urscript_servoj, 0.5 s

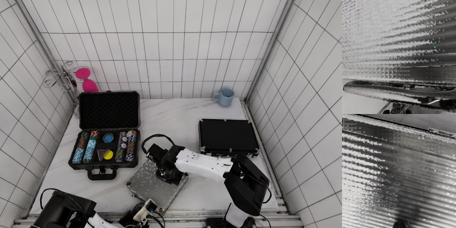R joints 55 95 64 -52 0 80, 178 -48 79, 7 8 -99, -42 -90 -10, 0. L joints -106 104 43 -49 -52 -72, 74 81 33, 81 -2 -59, -42 -72 -55, 13. Camera -126 -59 881, 65 -1 -76, -1 -100 -1
servoj([0.9643, 1.6578, 1.1246, -0.9161, -0.0074, 1.3937]) # right
rq_move(255) # right
servoj([-1.8558, 1.8105, 0.7438, -0.8638, -0.9035, -1.2525]) # left
rq_move(218) # left

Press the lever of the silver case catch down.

servoj([0.9632, 1.7039, 1.0822, -0.9233, -0.0134, 1.3819]) # right
servoj([-1.8568, 1.7436, 0.6605, -0.7465, -0.9332, -0.7662]) # left
rq_move(220) # left
